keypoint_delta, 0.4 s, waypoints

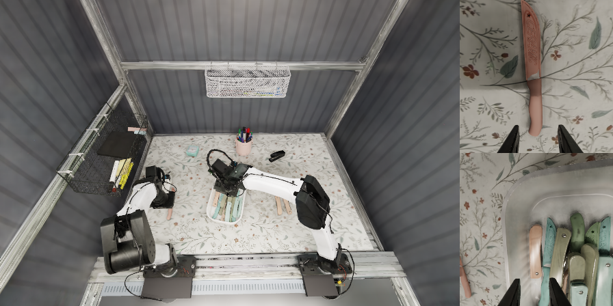R -35 774 428, -24 91 34, 92 33 -21, 25. L -289 817 368, 2 99 16, 100 -2 1, 35. Camera 880, 0 77 64, 100 0 0

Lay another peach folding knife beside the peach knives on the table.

R495535505504502499496498501 L500500500504499499495499500
